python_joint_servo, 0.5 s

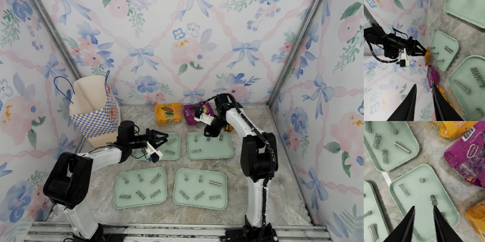R joints 8 121 105 -57 -21 -49, 462 -177 110, 21 39 -90, 87 -50 -2, 35. L joints -18 106 58 24 52 107, 400 34 160, 29 -93 -25, -11 22 -97, 30. Camera -103 -56 878, 64 1 -76, -3 -100 -3
right.servo_j([0.142, 2.118, 1.825, -0.989, -0.358, -0.855])
right.gripper.move(0.035)
left.servo_j([-0.318, 1.846, 1.020, 0.421, 0.907, 1.871])
left.gripper.move(0.030)

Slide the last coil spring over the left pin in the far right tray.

right.servo_j([0.216, 2.156, 1.882, -1.182, -0.413, -1.280])
right.gripper.move(0.036)
left.servo_j([-0.317, 1.849, 1.018, 0.421, 0.912, 1.965])
left.gripper.move(0.031)
